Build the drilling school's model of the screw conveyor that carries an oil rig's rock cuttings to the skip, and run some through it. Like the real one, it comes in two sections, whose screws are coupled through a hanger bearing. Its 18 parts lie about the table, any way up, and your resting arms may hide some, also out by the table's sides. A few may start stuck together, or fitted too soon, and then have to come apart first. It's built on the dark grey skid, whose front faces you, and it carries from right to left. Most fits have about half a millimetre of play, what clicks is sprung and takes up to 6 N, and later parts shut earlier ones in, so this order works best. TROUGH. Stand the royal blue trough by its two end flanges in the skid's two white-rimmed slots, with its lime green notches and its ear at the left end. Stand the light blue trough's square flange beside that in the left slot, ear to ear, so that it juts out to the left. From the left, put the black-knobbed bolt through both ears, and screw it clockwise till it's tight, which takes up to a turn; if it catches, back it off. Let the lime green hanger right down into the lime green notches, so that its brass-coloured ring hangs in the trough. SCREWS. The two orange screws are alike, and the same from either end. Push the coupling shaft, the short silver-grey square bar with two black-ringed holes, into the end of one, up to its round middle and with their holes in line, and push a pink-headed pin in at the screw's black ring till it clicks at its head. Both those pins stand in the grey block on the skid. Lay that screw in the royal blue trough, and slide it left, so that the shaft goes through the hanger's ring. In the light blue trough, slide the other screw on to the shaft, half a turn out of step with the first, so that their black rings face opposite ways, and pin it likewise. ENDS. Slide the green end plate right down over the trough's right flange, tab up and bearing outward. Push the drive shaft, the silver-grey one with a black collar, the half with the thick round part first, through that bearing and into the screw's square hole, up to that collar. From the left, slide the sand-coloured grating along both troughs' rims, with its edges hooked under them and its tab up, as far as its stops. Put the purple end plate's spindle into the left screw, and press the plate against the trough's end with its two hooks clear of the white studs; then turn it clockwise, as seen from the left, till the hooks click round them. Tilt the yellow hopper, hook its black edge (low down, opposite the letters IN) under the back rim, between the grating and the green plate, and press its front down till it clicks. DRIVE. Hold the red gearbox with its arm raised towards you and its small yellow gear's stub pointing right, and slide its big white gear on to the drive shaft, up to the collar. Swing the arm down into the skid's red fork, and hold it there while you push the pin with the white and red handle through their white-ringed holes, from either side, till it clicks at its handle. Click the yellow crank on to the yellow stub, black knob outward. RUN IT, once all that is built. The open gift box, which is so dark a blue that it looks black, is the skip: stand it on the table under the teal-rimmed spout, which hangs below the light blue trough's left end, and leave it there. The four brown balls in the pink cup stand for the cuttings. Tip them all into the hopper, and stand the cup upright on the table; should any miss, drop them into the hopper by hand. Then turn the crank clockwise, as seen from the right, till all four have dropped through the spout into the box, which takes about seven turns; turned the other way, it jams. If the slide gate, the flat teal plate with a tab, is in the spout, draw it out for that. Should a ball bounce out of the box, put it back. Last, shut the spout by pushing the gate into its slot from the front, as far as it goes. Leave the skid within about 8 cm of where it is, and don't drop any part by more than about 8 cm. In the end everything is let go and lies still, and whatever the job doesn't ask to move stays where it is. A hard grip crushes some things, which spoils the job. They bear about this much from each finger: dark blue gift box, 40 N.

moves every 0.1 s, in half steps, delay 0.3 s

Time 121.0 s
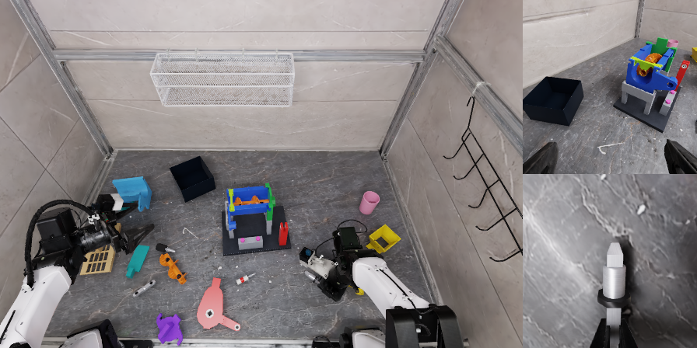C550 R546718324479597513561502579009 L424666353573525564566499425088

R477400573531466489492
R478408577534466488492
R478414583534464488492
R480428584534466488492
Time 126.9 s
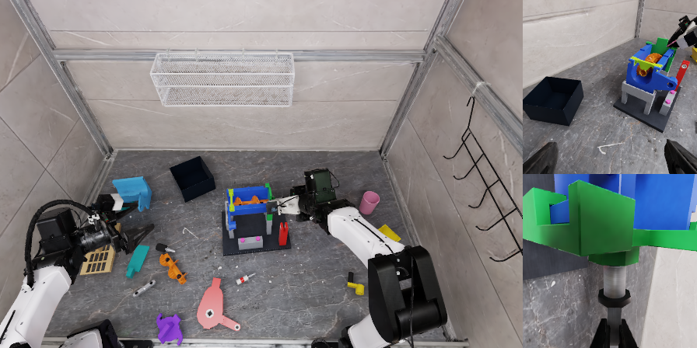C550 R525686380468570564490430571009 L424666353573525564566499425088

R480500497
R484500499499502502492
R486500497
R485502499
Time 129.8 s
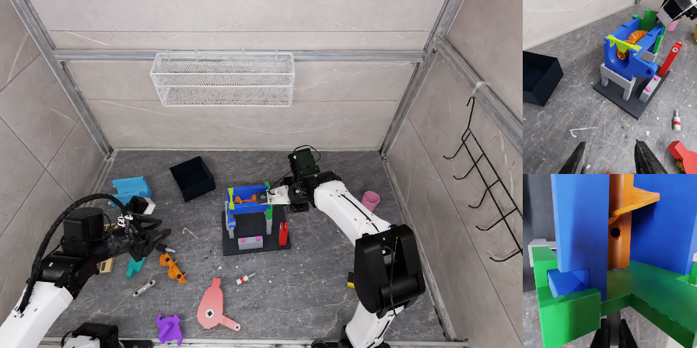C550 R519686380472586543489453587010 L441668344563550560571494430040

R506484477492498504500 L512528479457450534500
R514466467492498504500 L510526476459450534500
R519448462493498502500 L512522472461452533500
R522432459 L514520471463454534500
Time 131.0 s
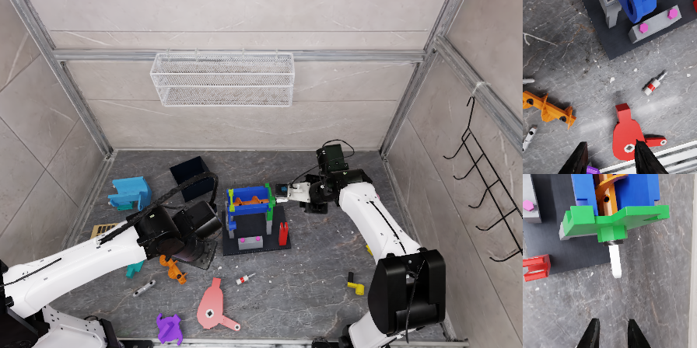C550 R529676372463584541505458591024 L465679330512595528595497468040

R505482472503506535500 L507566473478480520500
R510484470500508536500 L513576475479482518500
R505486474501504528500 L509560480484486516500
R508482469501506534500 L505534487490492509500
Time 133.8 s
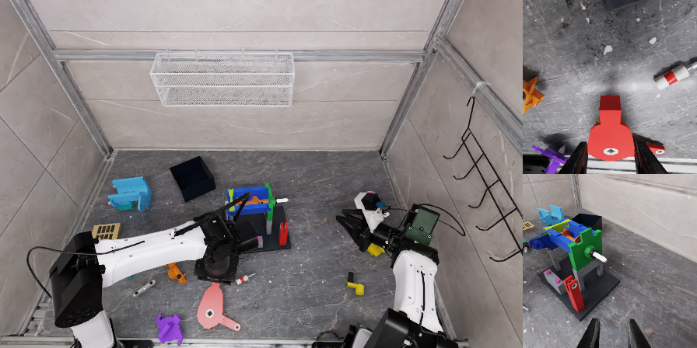C550 R553666352430525567569500572024 L471699323488599504598513487040

R497502497
hold
hold
hold
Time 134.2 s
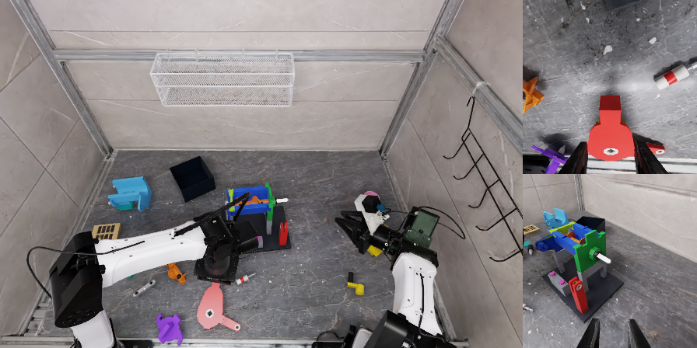C550 R552666351429524566568501573024 L471699323488599504598513487040

hold
L497518503
L496532507501500498500
L494536506
L492538506
L495534509
L495534509501500498500
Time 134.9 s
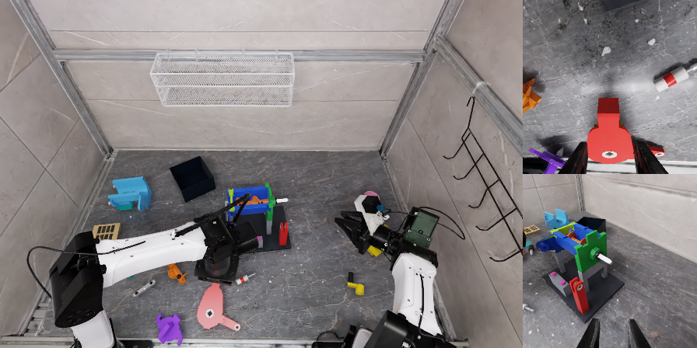C550 R552666351428523566568501574024 L471701323488599504598512487040

L493532508
L493530508
L493528508
L491528508
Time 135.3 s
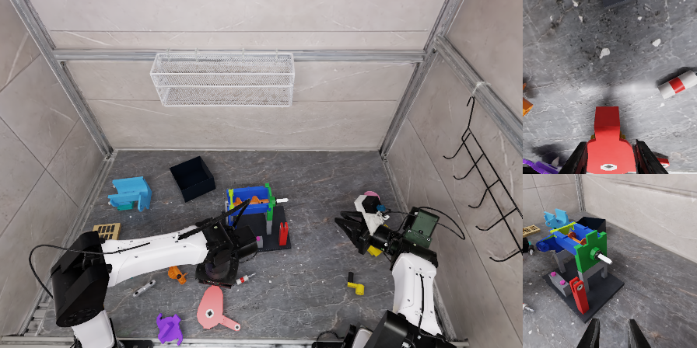C550 R552666351428523566568501574024 L471705323488599504598512487040

L491526508
L491520508
L491514508
L490510505
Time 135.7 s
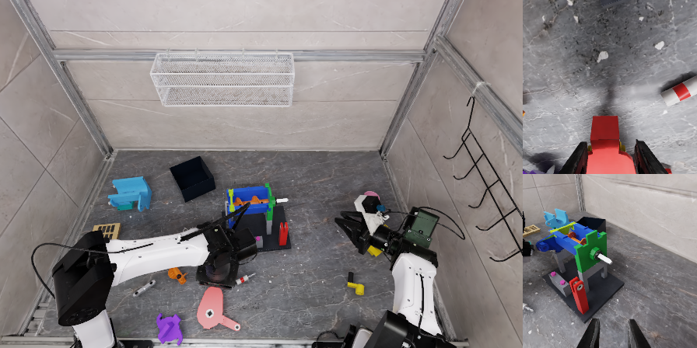C550 R552666351428523566568501574024 L471709323489599504599511487040

L488510504
L489508502
L489508502
L490506503
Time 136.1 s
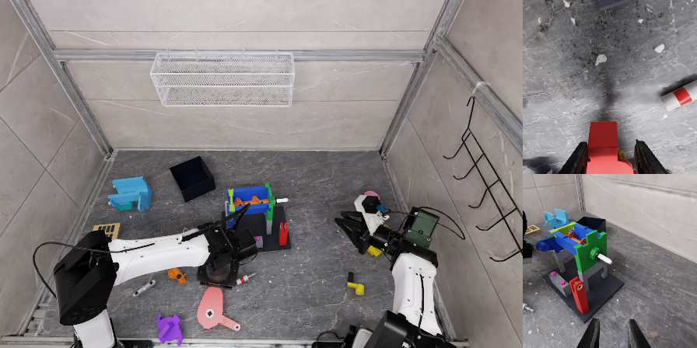C550 R552666351428523566568501574024 L471709323489599505599511487040

L495504502
hold
hold
hold
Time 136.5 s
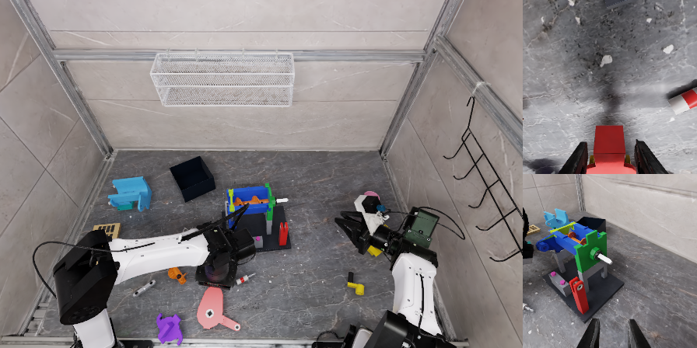C550 R552666351428523566568501574024 L470711324489599504599512487040

L500498500500500500460
L500498500500500500460
L500498500500500500480
L500498500500500500479
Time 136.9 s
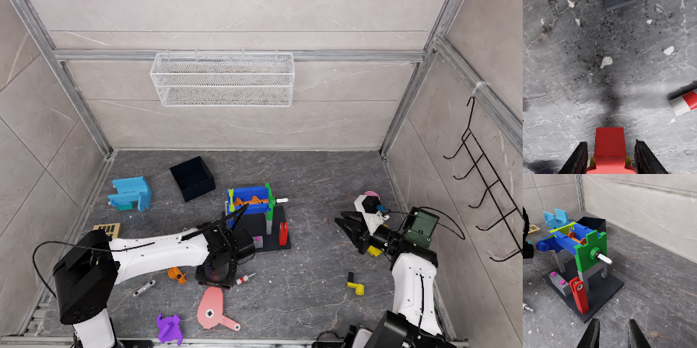C550 R552666351428523566568501574024 L470711324489599504598512487040

L500498500500500500479
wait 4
L500468494
L501436490
L515404501508506488490
L529380514515510475490
L538372524522516465490
L545374528524520460490
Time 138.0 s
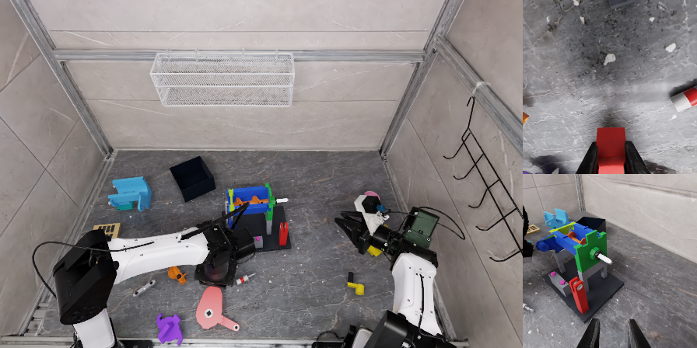C550 R552666351428523566568501574024 L470708324488599504598512487022

L551382530527524458490
L556386534528524457490
L564382541529524451490
L569374545531526447490
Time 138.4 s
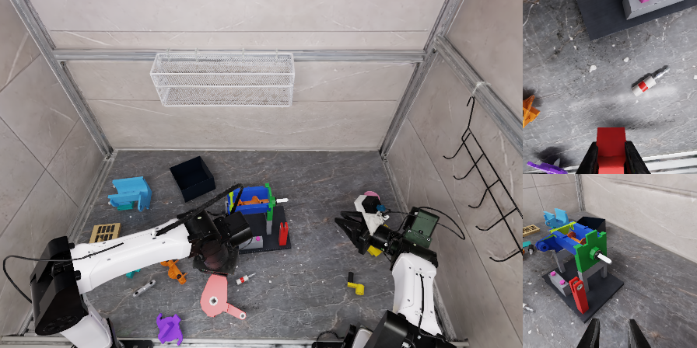C550 R552666351428523566568501574024 L475693327502599512598500482022

L575370547532526443490
L579364546533528441490
L583366547535528442490
L585366548537530441490
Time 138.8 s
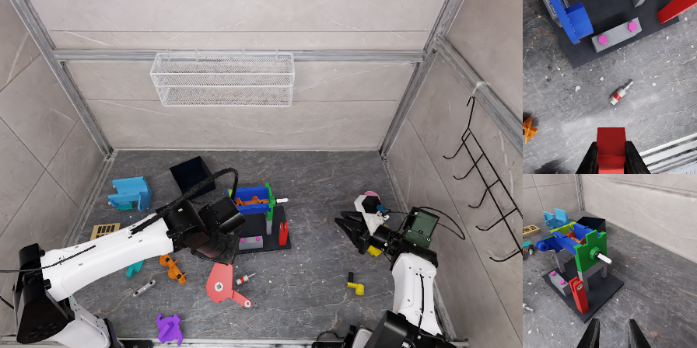C550 R552666351428523566568501574024 L480680332519596522595488471022

L588368551541532442490
L589368554545532443490
L594366558549532443490
L578384544541526453490
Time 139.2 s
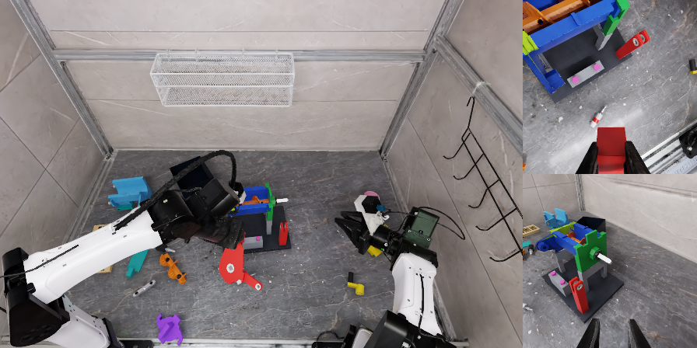C550 R552666351428523566568501574024 L489667339542586530586473457022

L579388546541526453490
L584394552545528454490
L593392561551530450490
L601396570555532449490
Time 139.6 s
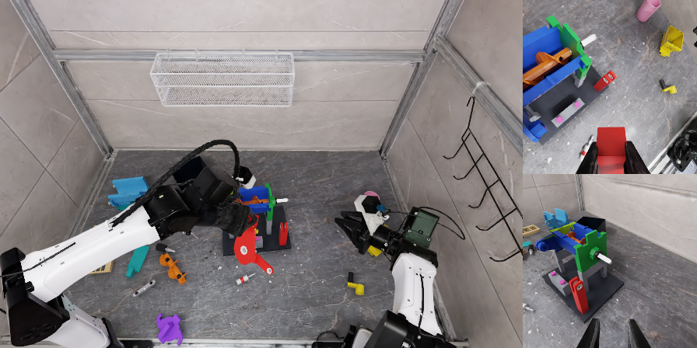C550 R552666351428523566568501574024 L497657345558573536576468443022

L603396571557534450490
L599406574555538449490
L597412575554540449490
L578410556547534455490
